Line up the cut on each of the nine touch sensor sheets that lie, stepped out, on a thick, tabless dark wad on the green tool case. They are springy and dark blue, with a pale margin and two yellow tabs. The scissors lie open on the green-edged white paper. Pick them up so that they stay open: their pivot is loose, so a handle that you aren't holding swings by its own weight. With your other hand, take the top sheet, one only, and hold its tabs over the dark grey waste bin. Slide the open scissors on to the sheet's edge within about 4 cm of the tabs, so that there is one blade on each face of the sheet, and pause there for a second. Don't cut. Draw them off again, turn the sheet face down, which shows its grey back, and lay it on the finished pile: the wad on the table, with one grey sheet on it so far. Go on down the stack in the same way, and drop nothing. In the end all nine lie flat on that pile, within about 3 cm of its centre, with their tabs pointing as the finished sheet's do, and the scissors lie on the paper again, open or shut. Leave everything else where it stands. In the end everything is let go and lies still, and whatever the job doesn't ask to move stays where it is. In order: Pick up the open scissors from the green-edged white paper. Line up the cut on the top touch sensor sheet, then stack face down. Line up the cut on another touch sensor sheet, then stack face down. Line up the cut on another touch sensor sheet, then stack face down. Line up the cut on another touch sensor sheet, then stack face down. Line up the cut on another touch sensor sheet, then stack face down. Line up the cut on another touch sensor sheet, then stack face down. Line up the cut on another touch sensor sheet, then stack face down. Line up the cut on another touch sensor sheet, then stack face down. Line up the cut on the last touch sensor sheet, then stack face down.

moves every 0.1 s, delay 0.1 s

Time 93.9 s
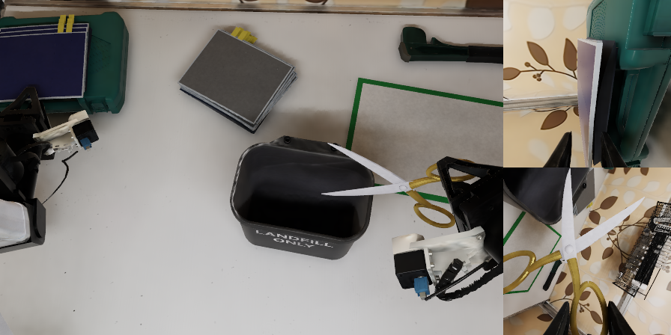C566 R547649312469550581461416538035 L401706375496515599500599485028

L500498500498501500488
L501495500499501500485
L501490500499501500492
L501483502500501501488
L500478503500501500492
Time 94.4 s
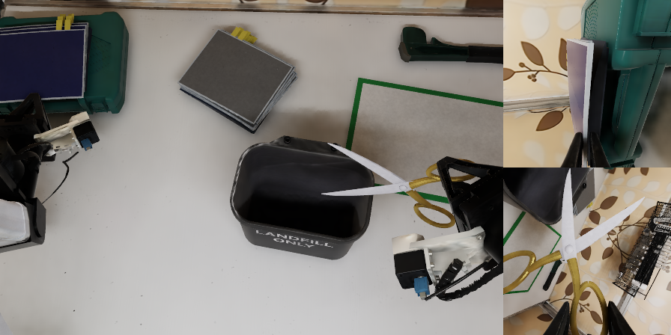C566 R547649312469550581461416538035 L401707375496518598500598482004

L502478502499502500500
L504478501498503500500
L515459495498508499500
L525439491499513499498
L544422477503521499498
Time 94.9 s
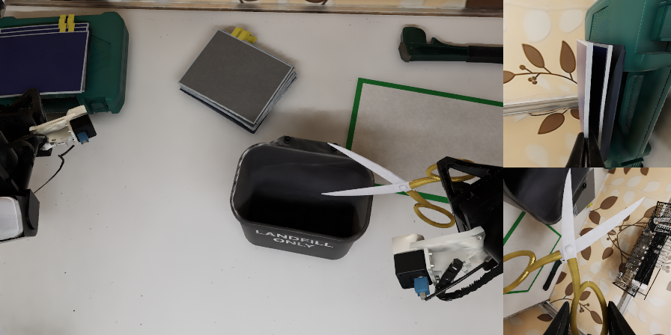C566 R547649312469550581461416538035 L402701375499523597501597477003

L560419465506528499499
L574437450505534498499
L580459439502537498499
L581478431501539498499
L580484428502540498499
